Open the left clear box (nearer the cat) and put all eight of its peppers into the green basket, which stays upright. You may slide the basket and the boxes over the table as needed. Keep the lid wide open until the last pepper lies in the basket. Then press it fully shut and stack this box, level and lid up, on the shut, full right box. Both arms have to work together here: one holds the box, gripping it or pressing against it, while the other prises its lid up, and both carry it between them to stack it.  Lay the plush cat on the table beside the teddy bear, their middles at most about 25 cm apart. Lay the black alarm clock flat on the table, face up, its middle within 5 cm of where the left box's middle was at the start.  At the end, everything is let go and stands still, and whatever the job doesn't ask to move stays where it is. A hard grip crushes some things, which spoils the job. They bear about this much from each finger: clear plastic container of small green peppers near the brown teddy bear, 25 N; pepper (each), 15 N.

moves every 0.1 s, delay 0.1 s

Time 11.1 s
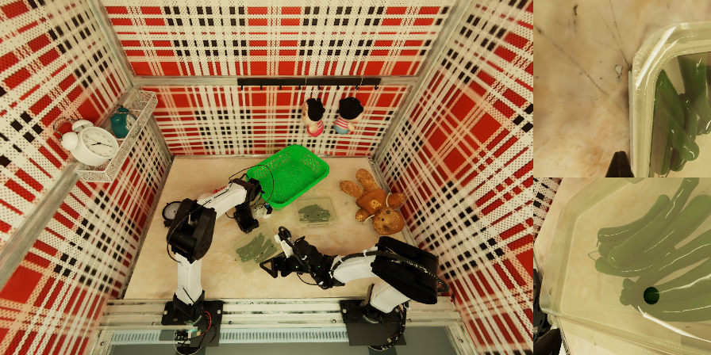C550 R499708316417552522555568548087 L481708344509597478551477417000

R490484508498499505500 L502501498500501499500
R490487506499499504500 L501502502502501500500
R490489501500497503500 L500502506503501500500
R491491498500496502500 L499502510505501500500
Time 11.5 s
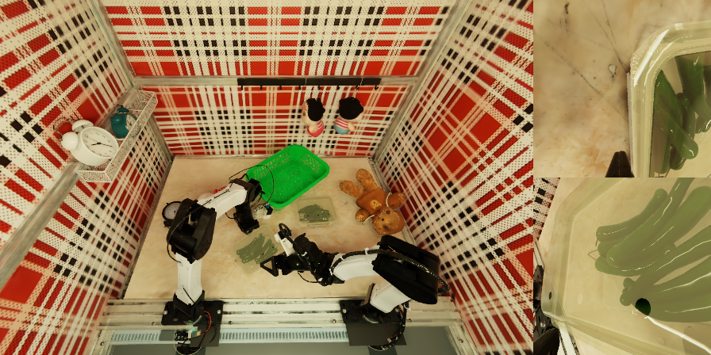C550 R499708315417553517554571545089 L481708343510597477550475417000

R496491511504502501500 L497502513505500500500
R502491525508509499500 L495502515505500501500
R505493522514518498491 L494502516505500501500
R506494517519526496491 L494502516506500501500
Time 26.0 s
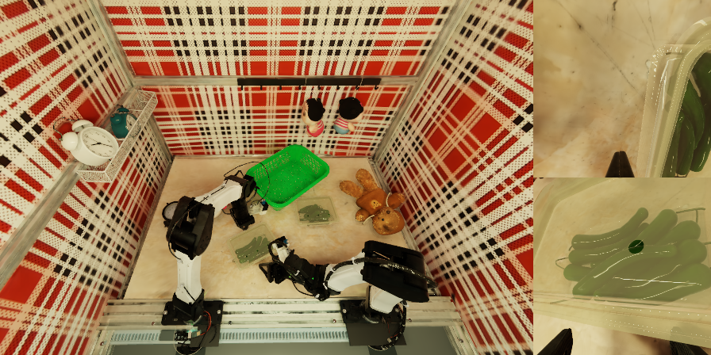C550 R498712317429555544570547553071 L477708349510597480549478416000

R486488497500495506500 L504499499501503500500
R486488497500495506500 L504499499501503500500
R486488497500496506500 L504499499501503500500
R486488498500496506500 L504499499501503500500
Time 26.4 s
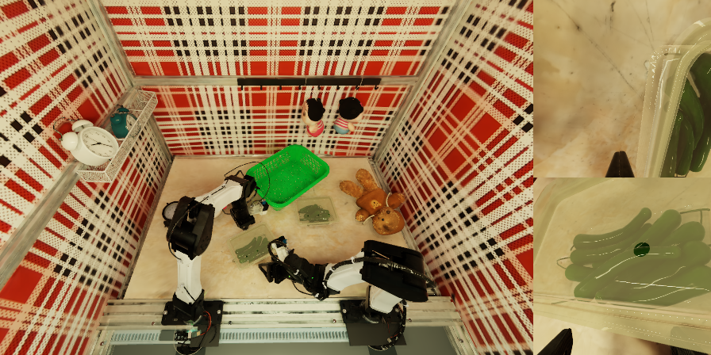C550 R497712317428555543569548554071 L477708349510597480549478416000

R487489499500497506500 L503499499
R490490499500498505500
R495494499500499503500
R498497500
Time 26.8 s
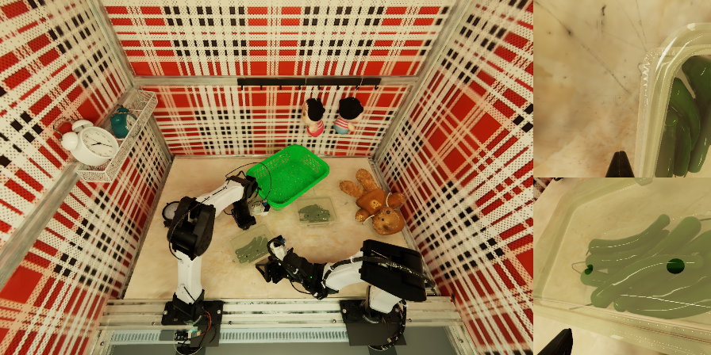C550 R494710317425552541566551556071 L478708348509598480547478415000

hold
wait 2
R499500501
R498500502 L501499500
R498500504 L502499498
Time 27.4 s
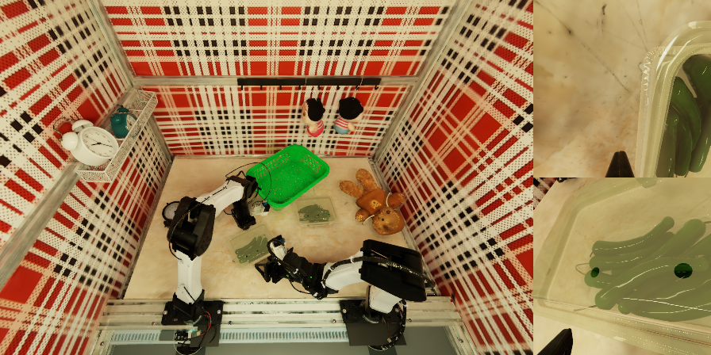C550 R493709317424551541565551556071 L478708348509598480547478414000

R499501505501501499500 L503499496
R500501507501502499500 L503499494499500499500
R500499507501502500500 L502498491497500498500
R500497509502503501500 L503498488496500498500
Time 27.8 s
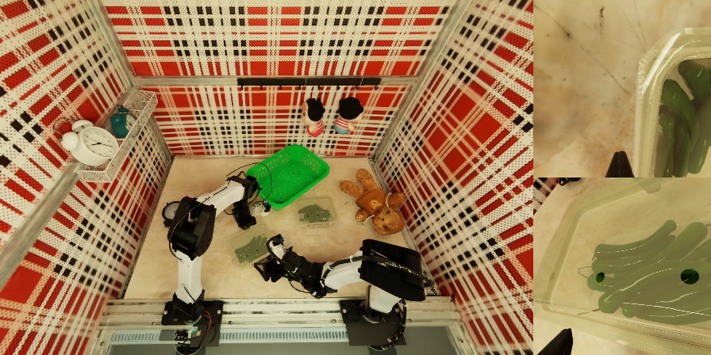C550 R493709317424551541565552556071 L479709348508598480546479414000

R500495510503504501500 L504498486494500498500
R500494512503504502500 L504498483493500498500
R499492513503505502500 L504498481492500498500
R499492513503505502500 L504498481493500498500
R499492513503505502500 L504498481493500498500
R499492513503505502500 L504498481493500498500
R499492512503505502500 L504498481493500498500
R499492512503504502500 L504498481492500498500
R500492511503504503500 L504498481492500498500
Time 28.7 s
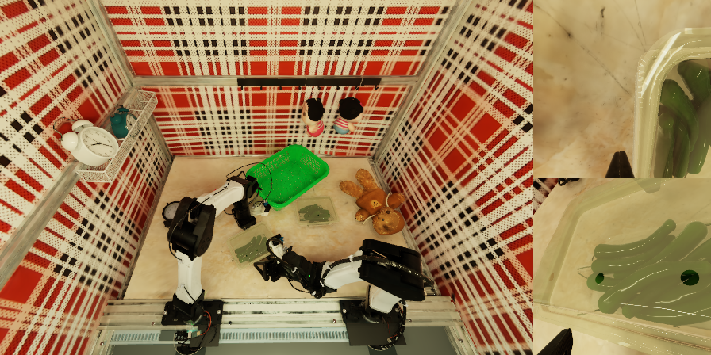C550 R492709318424551541565552556071 L478708348508598481546479414000

R500492511503504503500 L504498481492500498500
R500492511503504503500 L503499482492500498500
R500492511503504503500 L503499482492500498500
R500493510503504503500 L504499482492500498500
R500492511503504503500 L504499482492500498500
R500492511503504503500 L504499482492500498500
R500492511503504503500 L503499482492500498500
R500492510503504502500 L503499482492500498500
R500492510503504502500 L503499482492500498500
R500496508502502501500 L501499488494500499500
R500499505501501500500 L499500494497500500500
R502501502 L498500499498500500500
R504503499501500499500 L497500503499500500500
R504504498 L497500503
R504505496502499498500 L496500504
R504505497 L497500504
R504505497 L497500503
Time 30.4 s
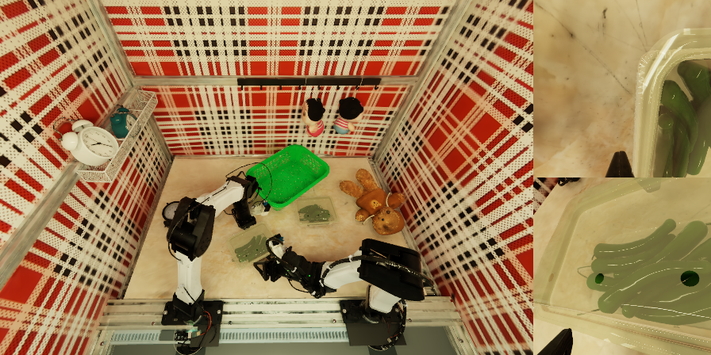C550 R492709318424551541565552556071 L478708348509598482547480414000

R503505498 L498500502
R502505499 L498500500
R502504501 L499500499
R502504502 L500500498498499499500
R501502503502501499500 L500500495
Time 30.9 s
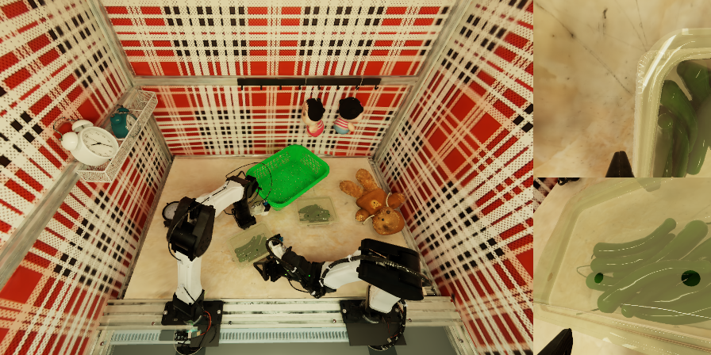C550 R492709318424551541565551557071 L478708348509598482547480414000

R501500505 L501500493496499499500
R501498506502502500500 L502500490495499498500
R501496508503503501500 L502500488494500498500
R500494510503503502500 L502500485493500498500
R500492511504504502500 L503499482492500498500
R500492511504504502500 L503499483492500498500
R500492511504504502500 L503500483492500498500
R500492511504504502500 L502500483492500498500
R500492511504504502500 L503500483492500498500
R500492511504504502500 L503500483492500498500
R500492511504504502500 L503500483492500498500
R500492511504504502500 L503500483492500498500
R500492511504504502500 L503500483492500498500
R500492511504504502500 L502500483492500498500
R500492511504504502500 L503500483492500498500
R500492511504504502500 L503500483492500498500
R500492511504504502500 L503500483492500498500
R500492511504504502500 L503500483492500498500
R499492509500502504500 L503500483492500498500
R498491506497501506500 L502500483492500498500
R498489507494501507506 L503500483492500498500
